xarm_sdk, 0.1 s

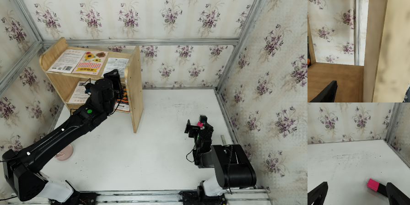R 364 -319 117, 97 -11 -20, -12 -99 -2, 90. L 419 96 405, 99 -6 -9, 10 3 99, 63. Camera -132 -58 884, 64 -2 -76, -1 -100 1
right.set_servo_cartesian([364.2, -319.1, 117.4, -173.2, -78.1, -13.5])
right.set_gripper_position(850)
left.set_servo_cartesian([418.8, 96.2, 405.2, 95.4, 2.3, 86.6])
left.set_gripper_position(601)

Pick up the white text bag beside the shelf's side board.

left.set_servo_cartesian([391.1, 104.4, 387.5, 98.6, -0.1, 86.7])
left.set_gripper_position(590)
